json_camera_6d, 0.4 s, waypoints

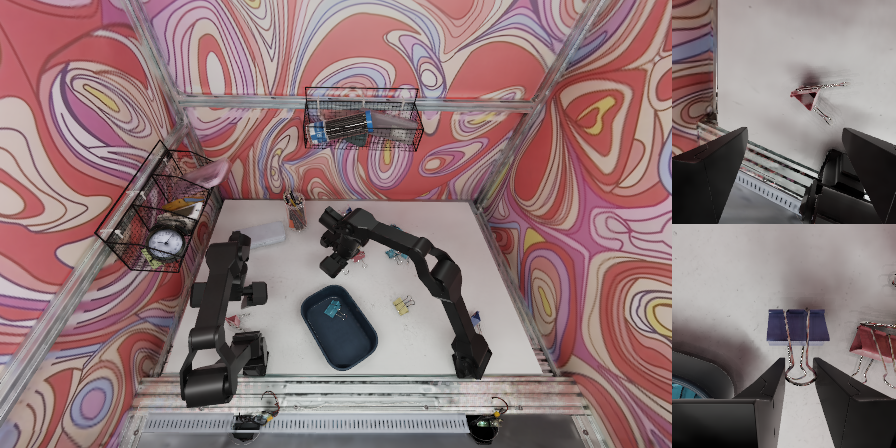R 20 129 936, -14 55 82, 64 -58 50, 17. L -302 232 774, -34 67 66, 91 7 40, 69. Camera 883, 1 -64 -76
{"right": {"position": [0.020, 0.129, 0.936], "rotation": [-0.757, -0.596, 0.269, 0.638, -0.584, 0.502], "gripper": 0.017}, "left": {"position": [-0.302, 0.232, 0.774], "rotation": [-0.224, -0.735, 0.640, 0.913, 0.072, 0.401], "gripper": 0.069}}

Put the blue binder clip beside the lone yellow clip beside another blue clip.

{"right": {"position": [0.043, 0.106, 0.885], "rotation": [-0.689, -0.651, 0.320, 0.713, -0.530, 0.459], "gripper": 0.000}, "left": {"position": [-0.301, 0.232, 0.774], "rotation": [-0.223, -0.735, 0.640, 0.914, 0.071, 0.400], "gripper": 0.070}}
